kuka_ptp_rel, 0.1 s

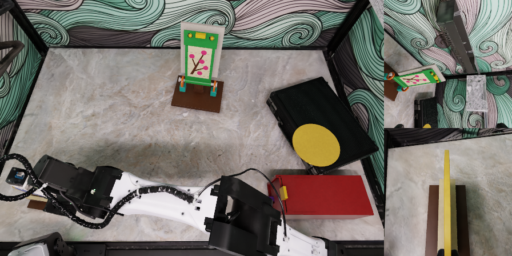R joints 76 137 116 -20 -5 -3, 147 324 120, 10 75 -65, 99 -14 0, 4. L joints 16 69 92 -46 45 -58, 321 270 453, 82 -51 -26, 8 -35 93, 73. Camera 11 -5 708, 47 -1 -88, 0 -100 1

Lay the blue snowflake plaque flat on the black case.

R: PTP_REL {A1 -0.45, A2 -2.23, A3 -2.67, A4 -0.96, A5 0.93, A6 -0.08}
R: GRIP(0.0)
L: GRIP(73.7)
